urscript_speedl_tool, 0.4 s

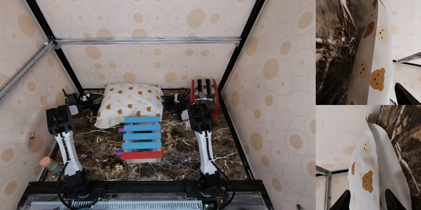R 42 809 734, -68 21 71, 13 98 -17, 55. L -421 807 726, 77 20 60, 11 -98 19, 80. Camera 866, 0 76 64, 100 0 0

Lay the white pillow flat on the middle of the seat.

speedl(in_tool([-0.005, -0.002, 0.000, -0.01, 0.00, 0.00]), a=5) # right
rq_move(106) # right
speedl(in_tool([0.000, 0.000, 0.000, 0.00, 0.00, 0.01]), a=5) # left
rq_move(41) # left
